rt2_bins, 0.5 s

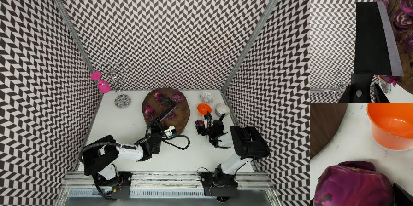R 354 -287 21, 79 19 -59, 23 -97 0, 83. L 292 47 197, 99 -8 -7, -7 0 -100, 31. Camera -112 46 882, 62 2 -78, 1 -100 -2

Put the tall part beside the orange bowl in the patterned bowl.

0 122 139 171 129 131 142 59 128 128 128 128 128 128 255
